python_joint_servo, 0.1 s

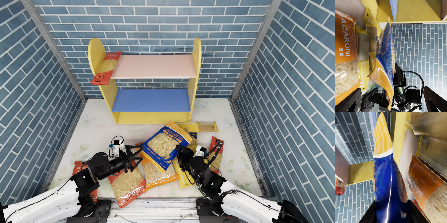R joints 49 43 11 15 19 100, 229 -122 157, 84 47 -28, -28 -7 -96, 39. L joints -47 45 16 18 9 -89, 190 59 198, 54 -82 -20, 12 -16 98, 91. Camera -123 -65 881, 64 -1 -77, -1 -100 0
right.servo_j([0.858, 0.748, 0.190, 0.265, 0.331, 1.747])
right.gripper.move(0.039)
left.servo_j([-0.829, 0.783, 0.274, 0.314, 0.160, -1.557])
left.gripper.move(0.091)

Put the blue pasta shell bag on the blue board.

right.servo_j([0.866, 0.730, 0.186, 0.330, 0.422, 1.768])
right.gripper.move(0.000)
left.servo_j([-0.836, 0.783, 0.247, 0.409, 0.139, -1.583])
left.gripper.move(0.092)
